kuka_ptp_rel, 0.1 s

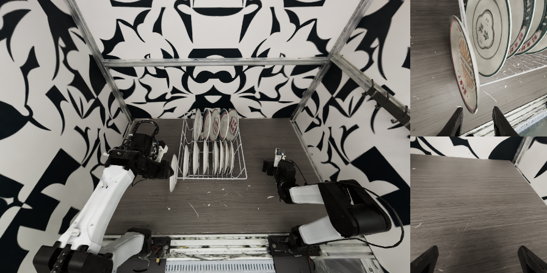R joints 6 91 19 45 17 0, 369 -317 66, 87 -21 -44, -16 -98 14, 90. L joints -5 70 65 -65 20 -3, 245 217 188, 25 -38 -89, -16 -92 35, 34. Camera -53 68 803, 63 -1 -78, -1 -100 1

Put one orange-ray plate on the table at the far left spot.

L: PTP_REL {A1 -0.31, A2 0.14, A3 -0.43, A4 0.71, A5 -0.02, A6 -0.39}
L: GRIP(33.8)
